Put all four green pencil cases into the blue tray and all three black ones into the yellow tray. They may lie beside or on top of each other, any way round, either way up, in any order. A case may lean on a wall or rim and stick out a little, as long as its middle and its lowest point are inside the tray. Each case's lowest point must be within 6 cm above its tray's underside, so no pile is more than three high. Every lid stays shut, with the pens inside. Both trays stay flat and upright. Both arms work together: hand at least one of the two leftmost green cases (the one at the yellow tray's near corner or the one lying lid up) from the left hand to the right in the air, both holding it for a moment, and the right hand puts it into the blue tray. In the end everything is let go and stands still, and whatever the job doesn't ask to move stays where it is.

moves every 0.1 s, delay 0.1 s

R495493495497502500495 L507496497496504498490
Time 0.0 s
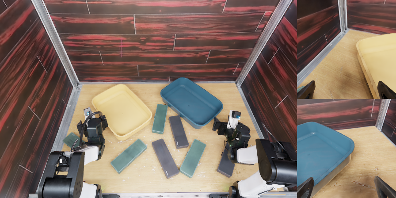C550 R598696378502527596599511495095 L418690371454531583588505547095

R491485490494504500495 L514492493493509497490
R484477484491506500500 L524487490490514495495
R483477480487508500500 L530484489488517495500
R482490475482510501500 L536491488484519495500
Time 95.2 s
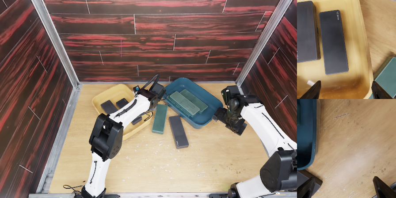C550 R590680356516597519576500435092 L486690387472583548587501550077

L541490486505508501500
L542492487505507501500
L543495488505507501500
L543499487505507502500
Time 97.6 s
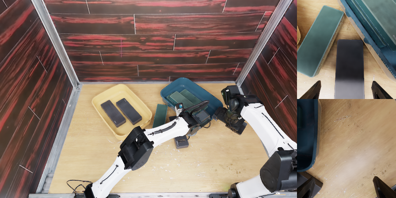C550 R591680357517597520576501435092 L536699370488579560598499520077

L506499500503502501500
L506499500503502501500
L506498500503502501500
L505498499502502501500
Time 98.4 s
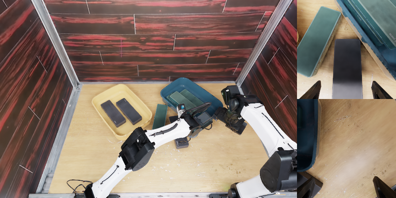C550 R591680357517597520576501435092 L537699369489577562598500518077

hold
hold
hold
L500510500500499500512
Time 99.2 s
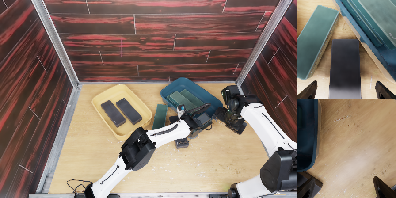C550 R591680357517597520576501435092 L538703370489577563598499518089

L501526500
L501520500
L500517500
L499517499
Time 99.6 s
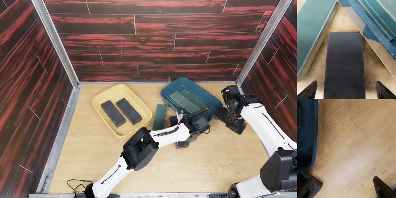C550 R591680357517597520576501435092 L538710370490577563598499517089

L498518498
L497518498
L496518498
L496517498
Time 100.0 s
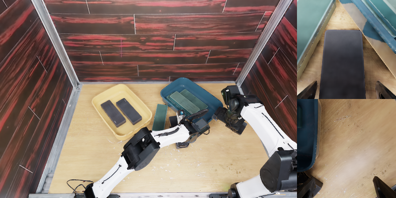C550 R591680357517597520576501435092 L539712370490577564598498517089

L496516498
L496513498
L496511498
L495509497
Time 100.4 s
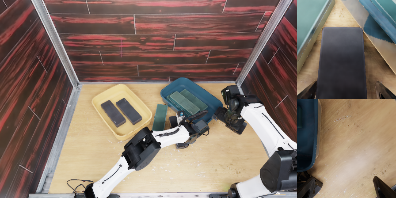C550 R591680357517597520576501435092 L539715370491576564598498517089

L495509497
L495509497
L495509497
L496508497
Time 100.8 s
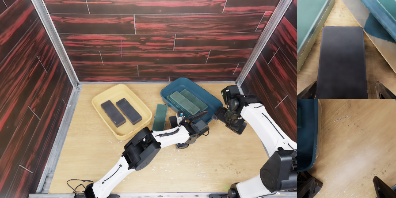C550 R591680357517597520576501435092 L539715370490576564598498517089

L497505498
L499503499
hold
hold
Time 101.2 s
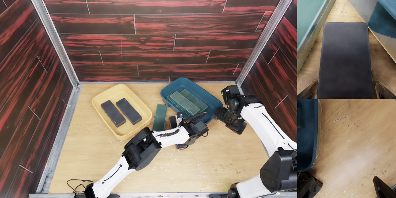C550 R591680357517597520576501435092 L538717370489577563598500517089

hold
L500500500500500500467
L500500500500500500467
L500500500500500500483
L500500500500500500488
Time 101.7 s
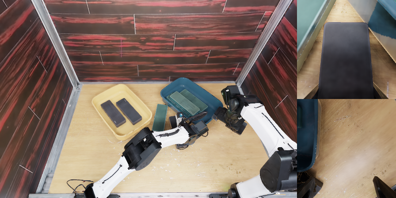C550 R591680357517597520576501435092 L538717370489577563598500517069

L500500500500500500488
L500500500500500500488
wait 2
L497492498
L494484496
L490473494
L487463492
L488452493
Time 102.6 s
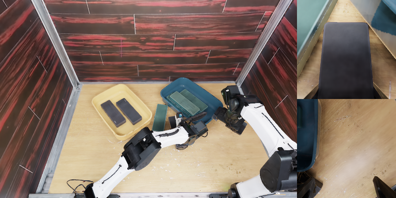C550 R591680357517597520576501435092 L537717369489577563598500518069

L492442495
L496436497502500496490
L499434499502500496490
L501436500502500495490
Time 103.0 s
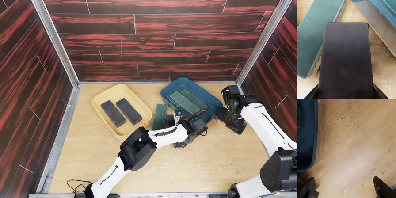C550 R591680357517597520576501435092 L533708367486578561598504518069

L500438499502500496490
L498450498502500496490
L498460498502500496490
L498468498502500496490
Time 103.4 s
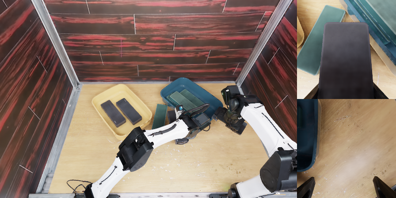C550 R591680357517597520576501435092 L534699367486578562598503518069

L500471499502500496490
L501470499502500495490
L502470500502500495490
L502472500503500495490
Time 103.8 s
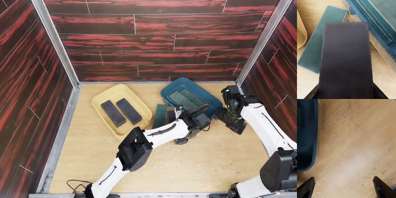C550 R591680357517597520576501435092 L533698367486578561598504518069

L503478500502500495490
L501490499
hold
L501508499
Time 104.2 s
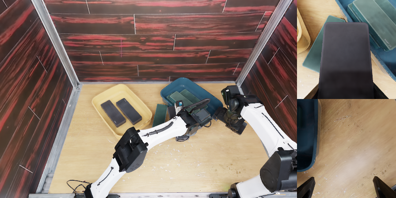C550 R591680357517597520576501435092 L534690367490576564598499518069

L501508499
L501508499
L501507499
L501507499
L500507500
L500507500
L500507500
L500506500
L500506500
L500504500
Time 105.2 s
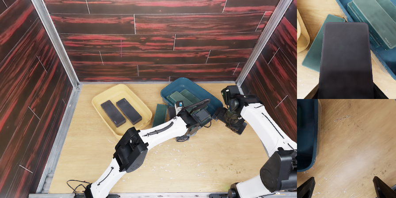C550 R591680357517597520576501435092 L534690367490577563598499517069

hold
hold
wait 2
R500500500500500500492 L490497504500498500490
R500499500500500500492 L480495508500497500490
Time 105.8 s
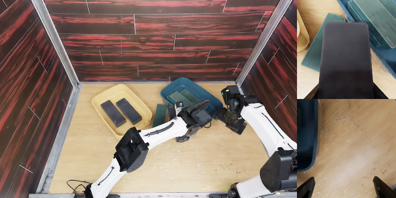C550 R591680357517597520576501435090 L534691367489577563598499518069

R489501502501498499495 L467492513500494500490
R479502505502496498500 L458483517501493499490
R467504507504494497500 L454471522503491496490
R462506510505493495500 L455464523505492495490
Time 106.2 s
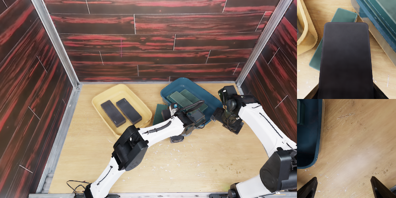C550 R588680357516597520577501437084 L527696368483579559598505521069

R461506512507494494500 L458467521505492495490
R462505514508495494500 L458474520504493496490
R463504515510496495500 L457480519503493497490
R463503516510496495500 L455483519503494498490
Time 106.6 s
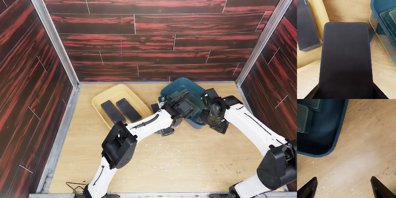C550 R572683358517595525585499447084 L511691374478578559595502532069

R462501517511496495500 L456481519504494498490
R461501518511496495500 L457481519504494497490
R460497520513496496500 L458480520504494497490
R459495521514496497500 L457481520504494497490
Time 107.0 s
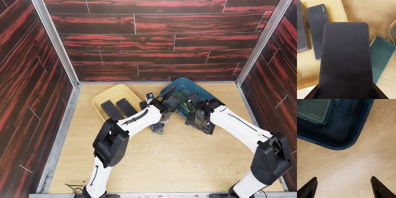C550 R559687360519593531589497455084 L497691379472578556591503541069

R458494521514496498500 L457482519504494497490
R458495521513495498500 L457483518504494498490
R457495521513495498500 L458483518504495498490
R457495520513495498500 L458483518504495498490
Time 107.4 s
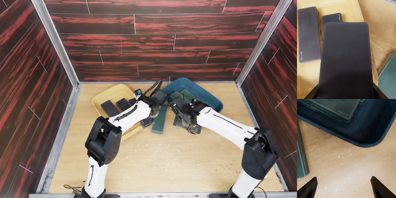C550 R545689363518590540593498462084 L483690384468578554587503549069

R456495519513494498500 L457483518504495498490
R456495519513494498500 L457483518504494498490
R456495519513494498500 L457485518504494498490
R458495519513495499500 L460487517504495498490
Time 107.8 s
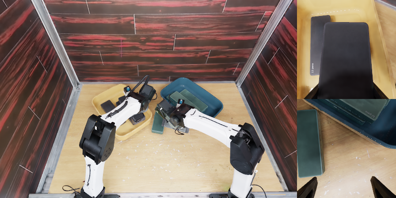C550 R531691365516586548596498471084 L469691389463578551583503556069

R469493516511497499500 L471487512504497498490
R474492515510497499500 L477490510504498499490
R478491514510497499500 L482493509504499499490
R478492513509497500500 L482494509504499499490
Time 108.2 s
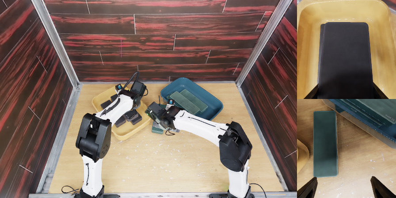C550 R521692368515583554597499475084 L460691393461578549580502560069

R479493511508497500500 L481495509504498499490
R482493511508497500500 L483495508504498499490
R484492511507498499500 L488496507503499499490
R486492510507498499500 L490497506
